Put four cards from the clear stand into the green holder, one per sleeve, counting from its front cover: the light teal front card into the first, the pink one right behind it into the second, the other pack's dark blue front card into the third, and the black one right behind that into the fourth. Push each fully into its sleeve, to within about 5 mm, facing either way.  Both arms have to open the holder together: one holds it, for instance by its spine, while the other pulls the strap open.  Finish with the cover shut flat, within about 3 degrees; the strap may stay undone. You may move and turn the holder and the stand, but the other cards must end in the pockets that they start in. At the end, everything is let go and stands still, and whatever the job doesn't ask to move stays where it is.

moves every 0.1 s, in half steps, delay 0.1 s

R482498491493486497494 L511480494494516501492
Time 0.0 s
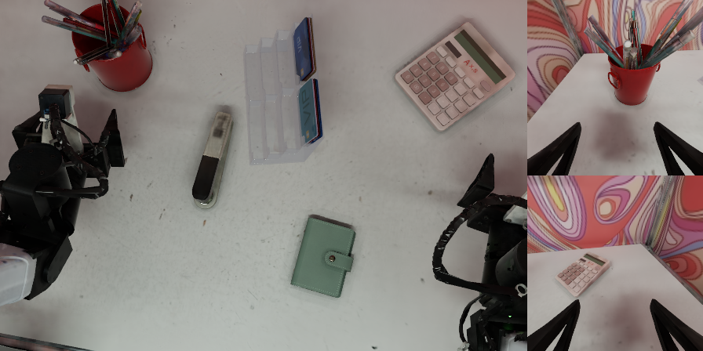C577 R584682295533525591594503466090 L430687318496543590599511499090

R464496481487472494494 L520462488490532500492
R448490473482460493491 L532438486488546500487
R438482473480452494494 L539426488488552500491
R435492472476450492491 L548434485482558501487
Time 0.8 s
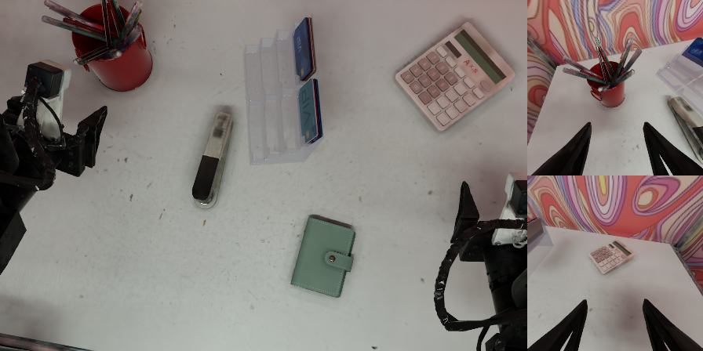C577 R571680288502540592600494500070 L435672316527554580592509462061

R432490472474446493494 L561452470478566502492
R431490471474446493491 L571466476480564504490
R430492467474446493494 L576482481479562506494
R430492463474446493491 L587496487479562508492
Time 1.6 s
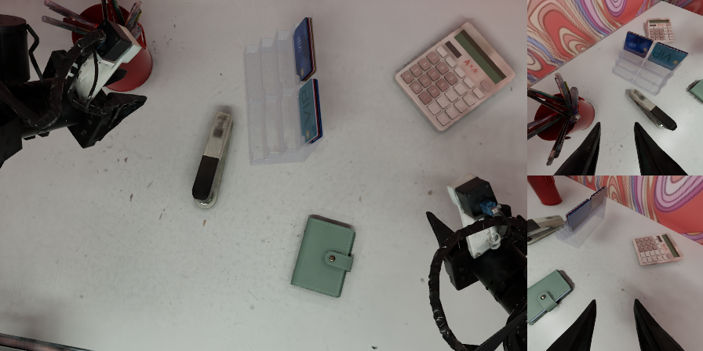C577 R555678280467562572588492547047 L456665318557570544558504419038

R446494466481460498494 L577510508492540510500
R447498467481460498494 L579510509492540510500
R449496469482462499500 L578506511493538507500
R449498469484460499500 L580512511492540510493
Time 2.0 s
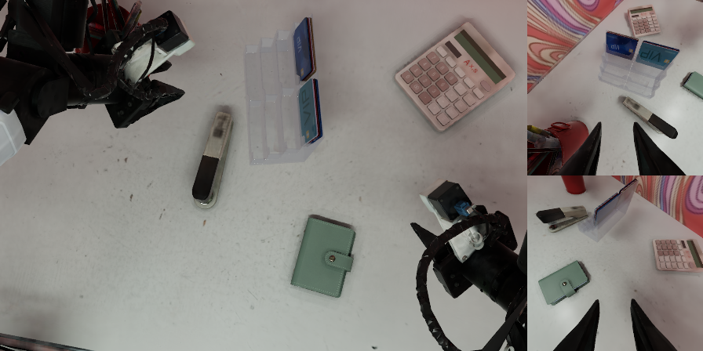C577 R548678276457569558577494564040 L470668323559576528539504408037

R449500467483460497500 L577514510490540510493
R449502467483462497500 L575514510492538510500
R448506465485460497493 L576518504490540512500
R448510465485460497493 L575520500488540512500
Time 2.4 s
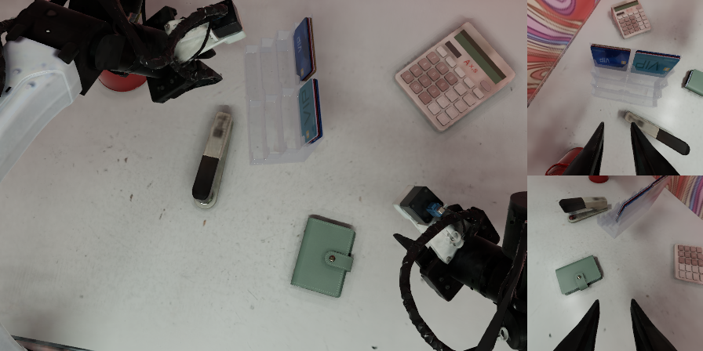C577 R542679273451575545565496576037 L482671328558580516522504403031

R453514466487462498500 L572516502488538512500
R450520465487460496500 L543514490488526511500
R450522465489460496500 L512510475487516507500
R453520468489464496500 L492504471489508504500
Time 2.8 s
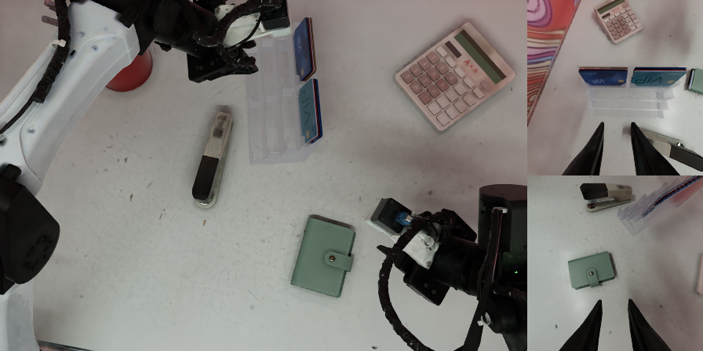C577 R536684269448579531550499587034 L492674331556583506508503400031

R460516471491468498500 L496498478492506502500
R469512477494474499500 L499496484494504501500
R474510481494478499500 L499494486494504501500
R478506482494482501500 L500494490
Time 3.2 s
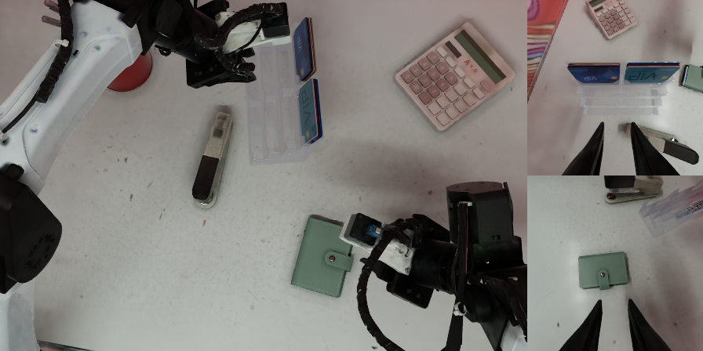C577 R532688267447582522538500592034 L491674329555584503506500400031

R479504484494484501500 L501494496
R480504483494484501500 L501500496
R480504483494484501500
R480504483494486501500 L504502499
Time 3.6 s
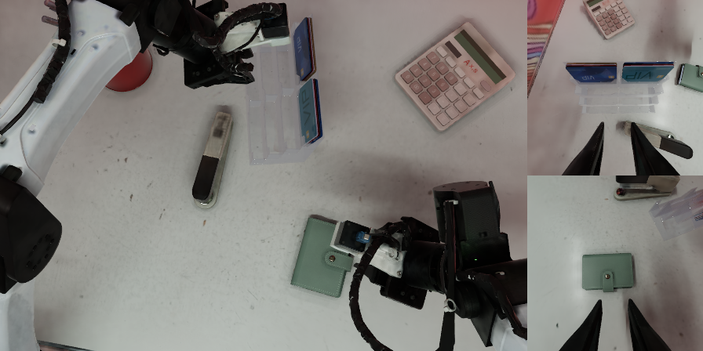C577 R530690266447583519533500594034 L491673328554584503506500400031

R483500487494490501500 L504502499
R486496490494492501500
R490494492494494503500
R493492493496496503500
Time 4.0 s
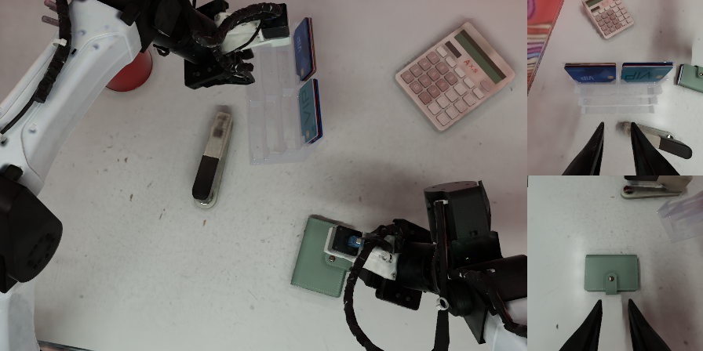C577 R529691265447583516529500596034 L491673328555584502505499400031

R494492491494496503500
R494492491494496503500
R492494491494496503500
R494496491
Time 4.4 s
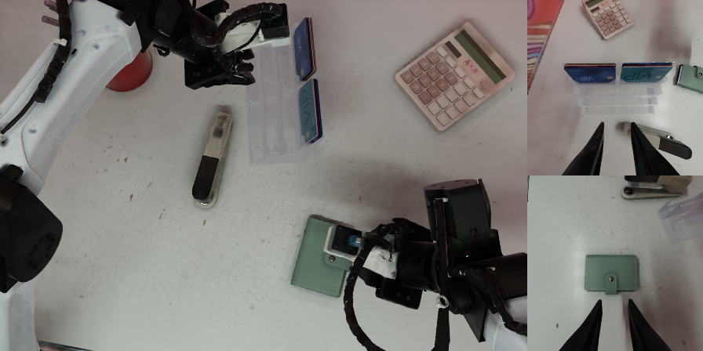C577 R529690265447583516528500596034 L491673328555584502505499400031

R494500491
R497500494
R498498498
hold
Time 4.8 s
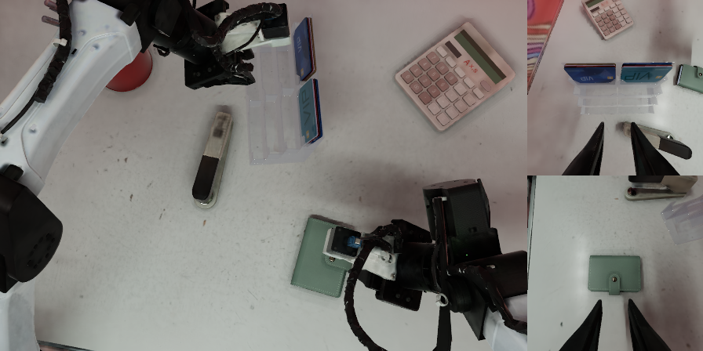C577 R528690264446583513527503596034 L491673328555584502505499400031

hold
hold
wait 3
R489514504503502504500 L516516499499500506492
R477528507504504509500 L533532500499500515492
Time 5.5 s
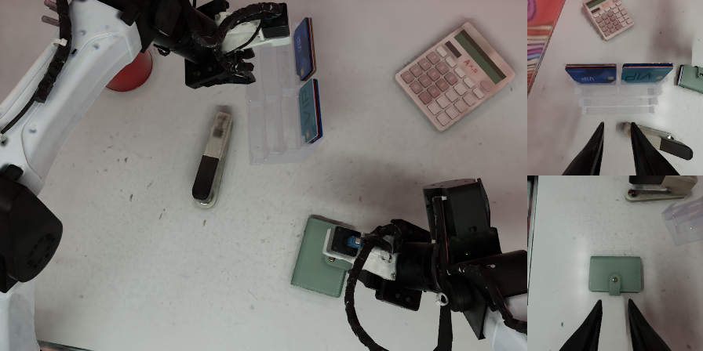C577 R528690264445583513527503596034 L491673328555583502505499400029

R471538506505504513500 L543540500499500518492
R472542501503506514500 L540536498500498522500
R475534507504508511500 L524526497500496522500
R482518510504508509500 L505512503501494518500
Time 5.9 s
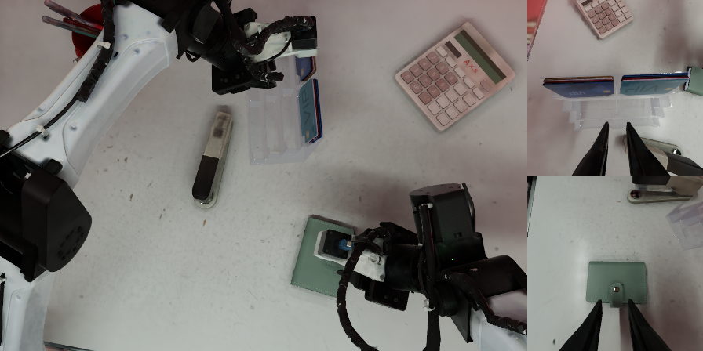C577 R524695264441580514527503596034 L500681327550587500502498400020

R489510508503506507500 L498510502501494518495
R497506505501506504500 L496510501501494518495
R500508498 L502512500501494516500
R501510494 L503512495499496516500
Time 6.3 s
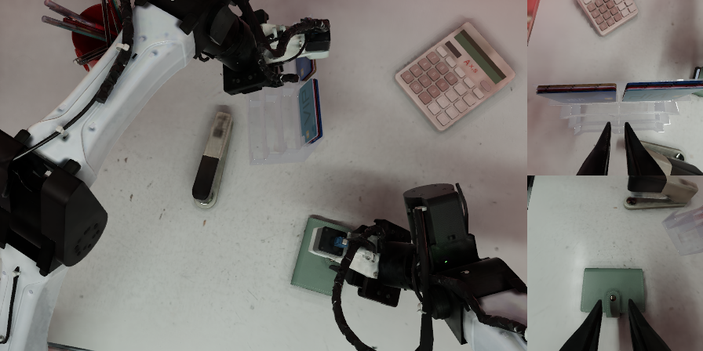C577 R522695266440578517528501596034 L501682328547588501504499400015

R501512494 L503512495499496516500
R501510494 L502510498501496516500
R502506498 L499510496501496514500
L495506497500496512500
